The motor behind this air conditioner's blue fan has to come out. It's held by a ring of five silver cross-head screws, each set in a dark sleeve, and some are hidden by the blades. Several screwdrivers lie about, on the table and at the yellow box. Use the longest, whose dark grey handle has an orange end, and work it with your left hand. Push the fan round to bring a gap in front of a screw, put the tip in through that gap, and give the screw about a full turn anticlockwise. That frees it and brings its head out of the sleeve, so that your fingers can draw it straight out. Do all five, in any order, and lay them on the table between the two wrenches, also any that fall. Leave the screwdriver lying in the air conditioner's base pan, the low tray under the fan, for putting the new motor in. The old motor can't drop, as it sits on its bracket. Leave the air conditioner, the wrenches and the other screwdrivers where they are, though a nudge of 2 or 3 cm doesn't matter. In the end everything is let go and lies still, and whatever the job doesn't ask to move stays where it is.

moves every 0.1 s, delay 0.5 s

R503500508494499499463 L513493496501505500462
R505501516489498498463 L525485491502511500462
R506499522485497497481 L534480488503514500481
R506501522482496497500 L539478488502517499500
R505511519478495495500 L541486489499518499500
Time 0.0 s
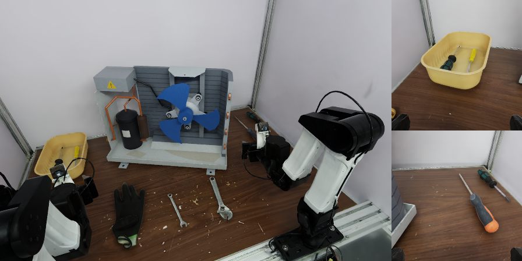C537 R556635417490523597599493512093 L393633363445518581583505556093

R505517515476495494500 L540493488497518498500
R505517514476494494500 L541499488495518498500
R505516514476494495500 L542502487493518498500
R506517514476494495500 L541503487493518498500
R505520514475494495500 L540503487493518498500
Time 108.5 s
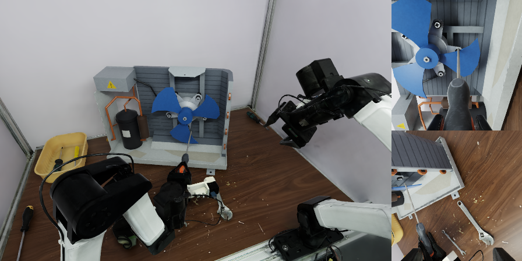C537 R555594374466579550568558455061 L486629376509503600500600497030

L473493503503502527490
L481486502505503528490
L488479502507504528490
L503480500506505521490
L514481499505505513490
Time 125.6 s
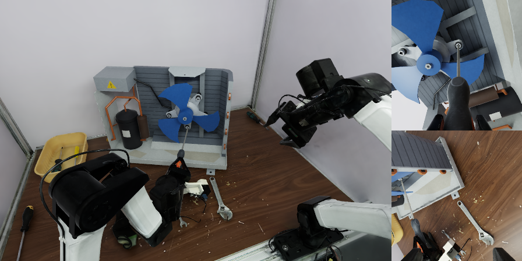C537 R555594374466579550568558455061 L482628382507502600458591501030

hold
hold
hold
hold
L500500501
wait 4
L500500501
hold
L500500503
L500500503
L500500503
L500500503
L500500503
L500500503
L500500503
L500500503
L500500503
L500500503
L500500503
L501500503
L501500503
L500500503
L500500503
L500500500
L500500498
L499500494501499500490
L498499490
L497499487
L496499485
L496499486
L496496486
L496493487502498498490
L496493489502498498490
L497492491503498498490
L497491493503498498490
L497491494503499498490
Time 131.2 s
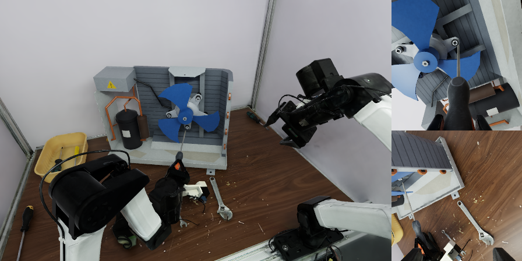C537 R555594374466579550568558455061 L481629380505503600457590499030

hold
hold
hold
hold
hold
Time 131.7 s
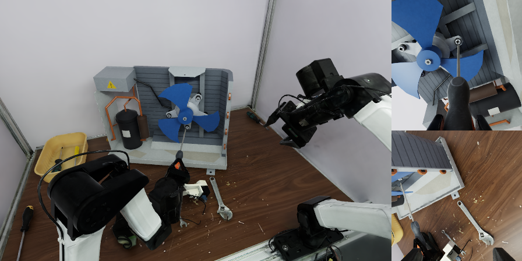C537 R555594374466579550568558455061 L481628380505502600458591500030

L500500501
L500500501
L501500502
L501500503
L501500503
L500500504
L500500505
L500500505
L501500505
L502500505
L502500506
L503500506
L503500506
L503500507
L503500507
L503500507
L502503506
L500506504
L500508502498500502490
L500507501
L501505501
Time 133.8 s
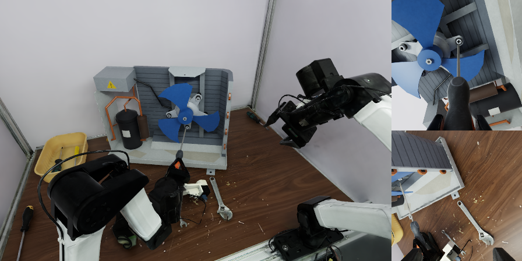C537 R555594374466579550568558455061 L481627380505501600459591501030

hold
hold
hold
hold
hold
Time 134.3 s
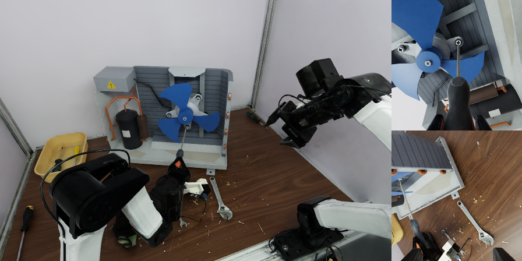C537 R555594374466579550568558455061 L481628381505502600458591500030

L500499501
hold
hold
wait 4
L500500501
hold
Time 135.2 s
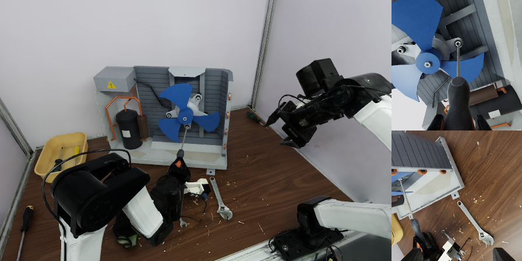C537 R555594374466579550568558455061 L481628382505502600458591500030

hold
hold
hold
hold
L500500501
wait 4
L500499501
L500500502
L500500503
L500499504
L500499503
L500499503
L500499503
L500499503
L501500503
L501500503
L501499503
L501499503
L500499503
L500499503
L500499503
L501499503
L501499503
L500499501
L500499499
L500499495
L499499490
L499499487
L498499484
L497499485
L498496485
L497493487503499499490
L496492489503499498490
L496492491503499498490
L496493493
L497494494
L497495495
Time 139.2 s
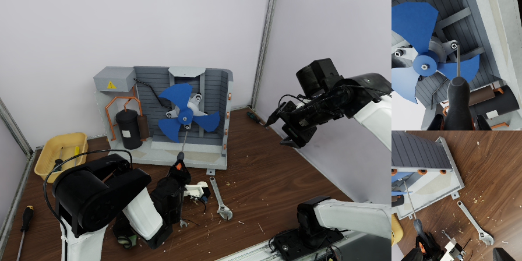C537 R555594374466579550568558455061 L482630380506504600456590499030

L497495495
L498495496
L498495496
L499495496
L498495496
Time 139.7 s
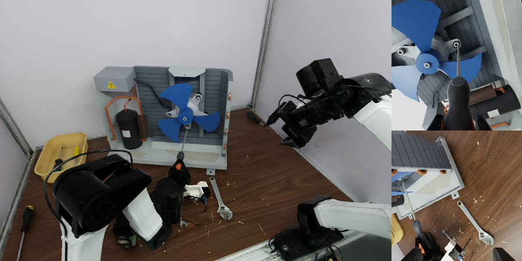C537 R555594374466579550568558455061 L482629380506502600457590500030

L498495496
L498495497
L498495497
L498495497
L499495497
L499496497
L498497497
L497498498
L498498498
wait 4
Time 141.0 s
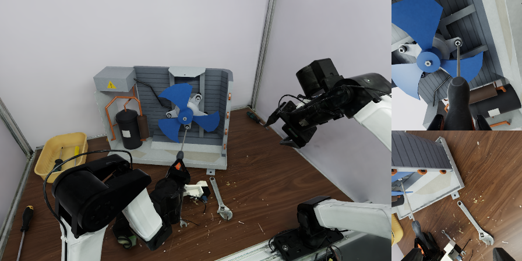C537 R555594374466579550568558455061 L481628380505501600458591501030

hold
L501501501
hold
L501501502
L501501503
L501501503
L502501504
L502501504
L503501505
L503501505
L503501505
L503501506
L503501506
L503500506
L502502506
L501505504
L501507503497500502490
L502508501497500502490
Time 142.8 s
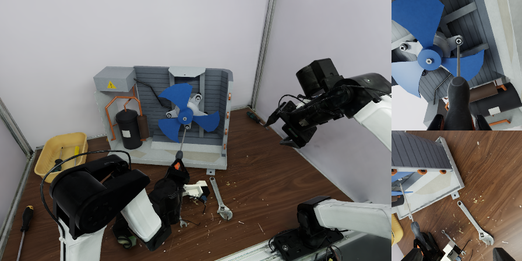C537 R555594374466579550568558455061 L481628380505501600458591501030

L502506501
L502504501
L502504501
L501503500
L501502500
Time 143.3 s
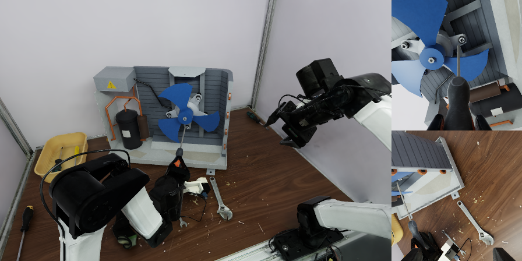C537 R555594374466579550568558455061 L481626381504500600459591502030

hold
hold
hold
L500500500
L500500501
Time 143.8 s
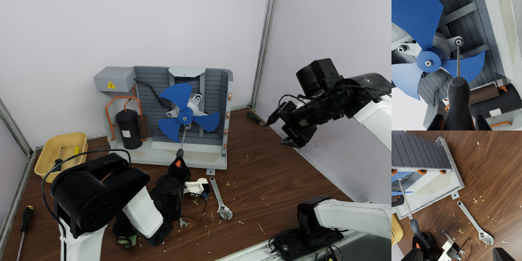C537 R555594374466579550568558455061 L481628382504501600458591500030

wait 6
L500499501
hold
hold
hold
hold
hold
L500500501
hold
hold
hold
hold
L500500502
L500500502
L500500503
L500500504
L500500504
L500500504
L500500503
L500500503
L500500503
L500500503
L500500503
L500500503
L500500503
L500500504
L500500503
L500500503
L500500503
L500500501
L500500499
L500501495
L499501491
L499501487500501500490
L498501485
L497500485
L498496486
L499493487503500499490
L498492490503500498490
L498491492503500498490
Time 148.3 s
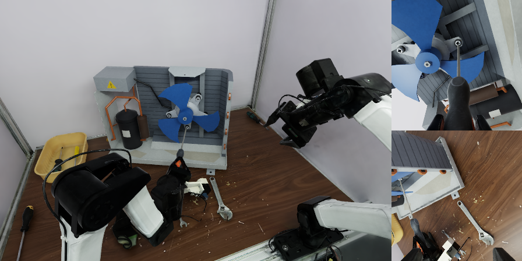C537 R555594374466579550568558455061 L481629382504502600457590500030

L498492494503499499490
L498493495
L498493496
L498494497
L498494497
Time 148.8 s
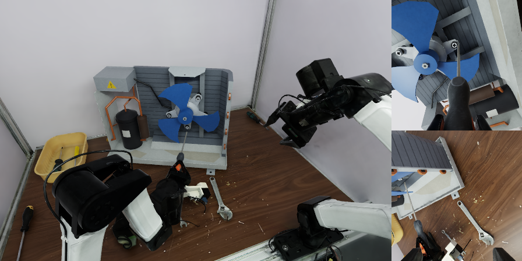C537 R555594374466579550568558455061 L481630380505503600457590499030

L499494498
L499494498
L499494498
L500494498
L500494498
L499494498
L499494498
L499496498
L499497499
L499498499
hold
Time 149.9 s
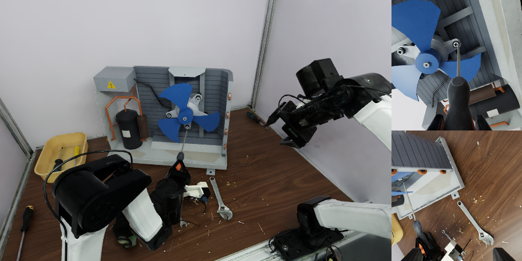C537 R555594374466579550568558455061 L481629380505502600457590500030

hold
hold
hold
L500500499499501500490
L501500500
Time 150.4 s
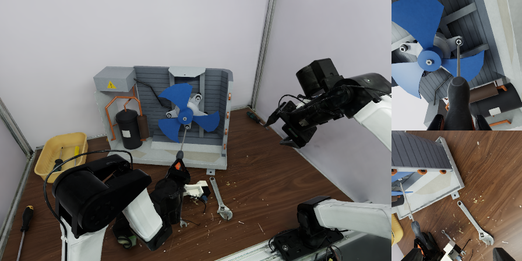C537 R555594374466579550568558455061 L481628380504501600458591501030

L501500500
L500500501
L500501502
L500501502
L500501503
L501501503
L501501504
L502501504
L502501504
L503500504
L503500505
L503500505
L502500504
L501501504
L501501504
L500501504
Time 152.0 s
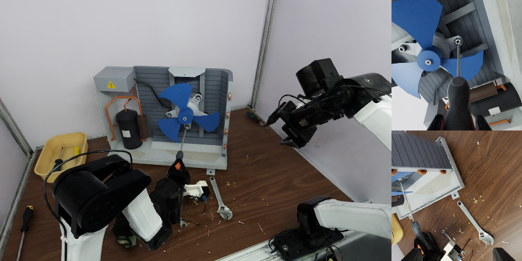C537 R555594374466579550568558455061 L481628380504501600457590501030

L500501502
L500502501
L500502501
L500502501
hold
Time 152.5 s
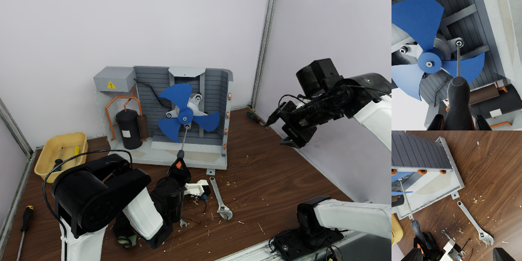C537 R555594374466579550568558455061 L482628381505501600457590501030

hold
L500502501
L500502501
L500502501
L500503500
L500502500
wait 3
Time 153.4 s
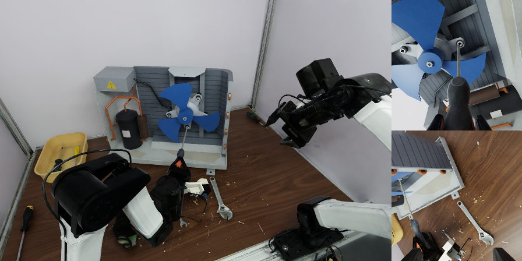C537 R555594374466579550568558455061 L482628382505501600458591501030

L500500501
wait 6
L500500501
hold
hold
hold
hold
L500500501
L500500502
L501500503
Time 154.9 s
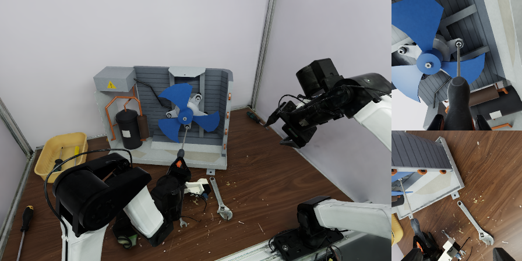C537 R555594374466579550568558455061 L482628382505501600458591501030

L501500503
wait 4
L500500500498500477490
L500501501495499454490
L499501500493499436490
L500500500492498427490
L500500500491498423490
L500499500490498420490
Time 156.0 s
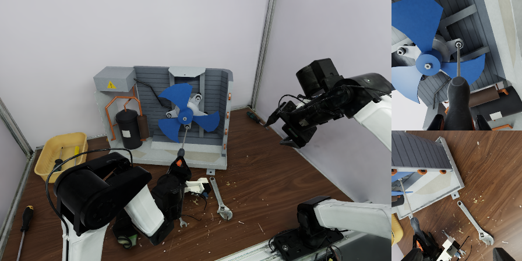C537 R555594374466579550568558455061 L482628383505501600458591501030

L501499500490498419490
L500499500490499419490
L500499500491499418490
L500499500491499418490
L500499500491499418490
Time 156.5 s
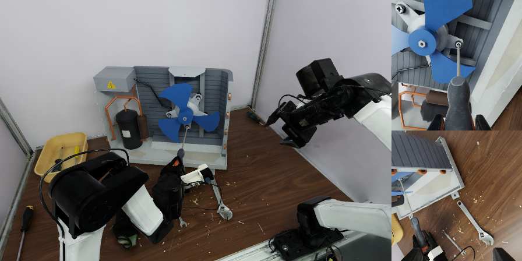C537 R555594374466579550568558455061 L482629383505505600524597494030

L499498500491499418490
L499497500491499417490
L499497500491499417490
L499496500491499417490
L498494500492498417490
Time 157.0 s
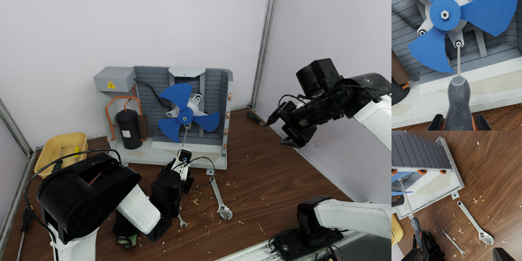C537 R555594374466579550568558455061 L482629383509510599596524489030

L497495500492498417490
L496496500492497418490
L495497500492497418490
L495497500492497418490
L494498499495498445490
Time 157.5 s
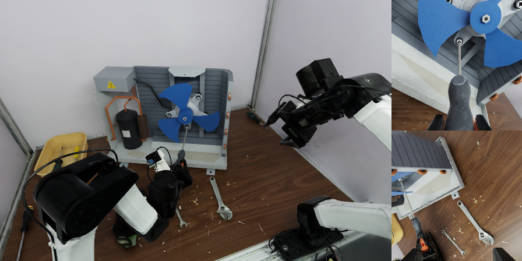C537 R555594374466579550568558455061 L483630382516510598573432495030

L494499497497498472490
L494500493499499489490
L494500488499499496490
L494500488
L494500486
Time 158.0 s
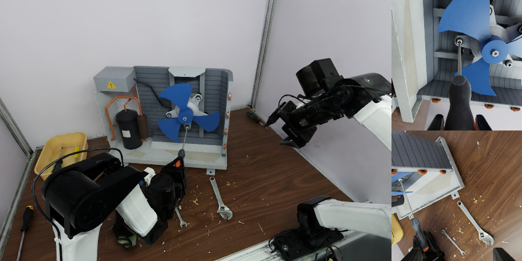C537 R555594374466579550568558455061 L483629382519503598484401506030

L494497486
L495494487
L496490488503498500490
L497487489504498499490
L496487491506499522490
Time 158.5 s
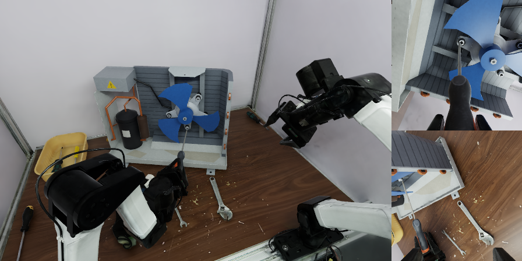C537 R555594374466579550568558455061 L483630381519503598468406509030

L495487493509500544490
L495488495511501563490
L495492495510501574490
L495497496509501580490
L496498496509501583490
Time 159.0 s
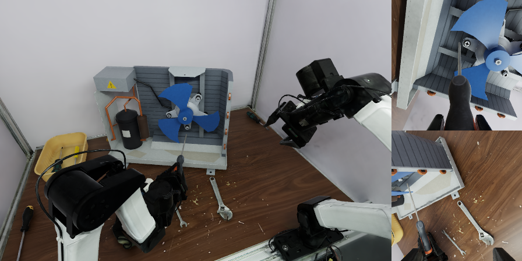C537 R555594374466579550568558455061 L482632378519505598470405511030

L497497497509502584490
L498496498510502585490
L498493499510502585490
L498491500511502585490
L497490499511502585490
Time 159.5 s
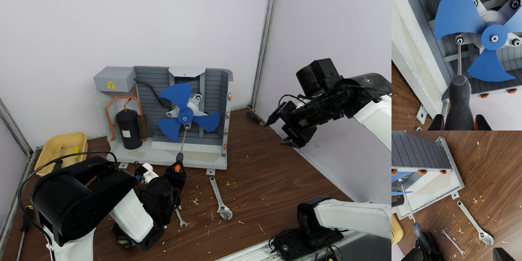C537 R555594374466579550568558455061 L482630378518507598540408499030

L496489499512502584490
L496489499512502584490
L497490500511502583490
L498490501512501583490
L498491501512501583490
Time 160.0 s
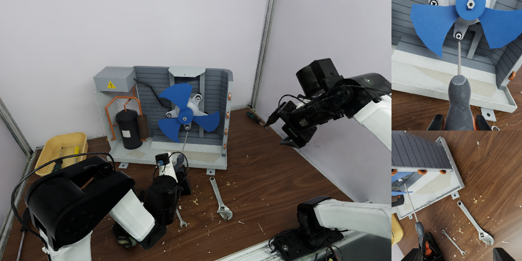C537 R555594374466579550568558455061 L482631378514513598598483488030

L498492500509500560490
L498490500507499537490
L498487500506499518490
L499488500505499508490
L499490500504499504490
